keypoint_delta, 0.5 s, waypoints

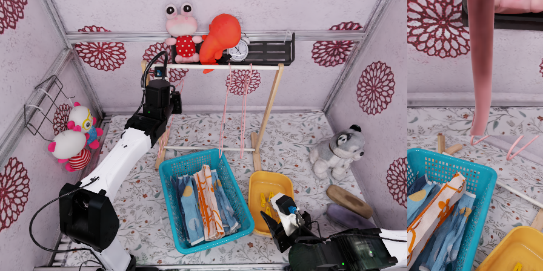R 178 624 253, -45 39 81, 84 -13 53, 40. L -119 536 629, 6 32 94, 100 -6 -4, 4. Camera 886, 0 77 64, 100 1 0

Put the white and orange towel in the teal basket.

R500500500496501498504500502 L498499500535498499463502501
